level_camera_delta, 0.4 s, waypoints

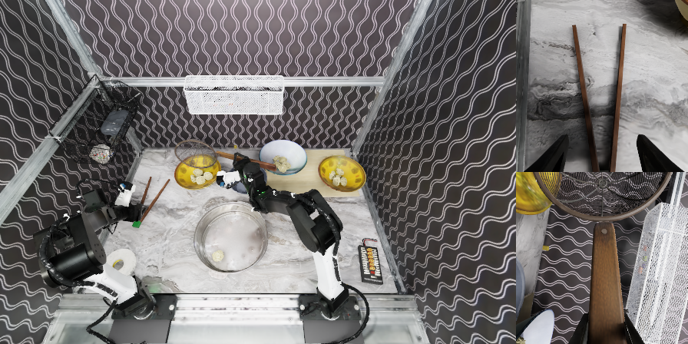R -80 685 626, -38 8 92, -20 -98 1, 27. L -501 826 479, 11 73 68, 99 0 -16, 68. Camera 892, 0 78 63, 100 0 0

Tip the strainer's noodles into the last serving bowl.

R504495501500502503473 L500500500500500500501
